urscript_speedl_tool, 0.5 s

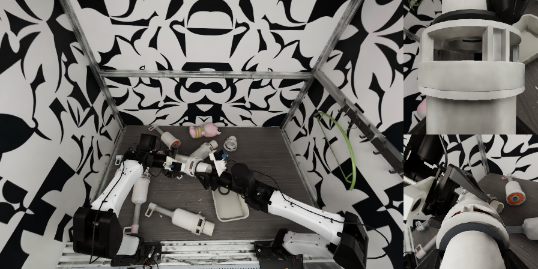R 24 626 345, -81 27 52, 58 32 75, 63. L -54 661 393, 88 45 16, -16 60 -78, 72. Camera 900, 3 76 65, 100 -4 0

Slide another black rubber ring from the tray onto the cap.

speedl(in_tool([0.000, 0.000, 0.000, 0.00, 0.00, 0.00]), a=5) # right
rq_move(100) # right
speedl(in_tool([0.000, 0.000, 0.000, 0.00, 0.00, 0.00]), a=5) # left
rq_move(88) # left
